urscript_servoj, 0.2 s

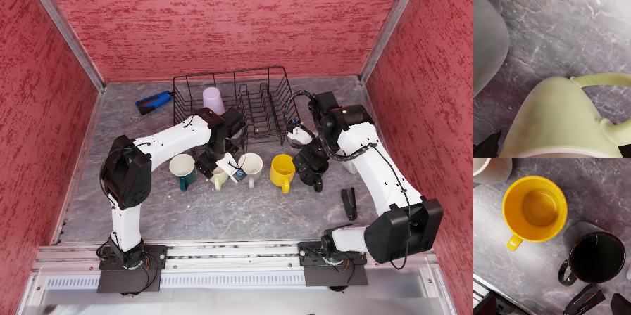R joints 13 76 72 -78 -5 -29, 229 -237 183, 13 11 -98, 66 -75 1, 94. L joints -44 114 93 -68 0 90, 271 39 86, 1 0 -100, -71 70 -1, 93. Camera -159 -29 889, 50 1 -87, -2 -100 -2
servoj([0.2283, 1.3183, 1.2653, -1.3596, -0.0942, -0.4987]) # right
rq_move(1) # right
servoj([-0.7688, 1.9920, 1.6234, -1.1894, -0.0076, 1.5751]) # left
rq_move(3) # left

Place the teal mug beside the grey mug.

servoj([-0.7652, 1.9831, 1.6301, -1.2102, -0.0074, 1.5695]) # left
rq_move(0) # left
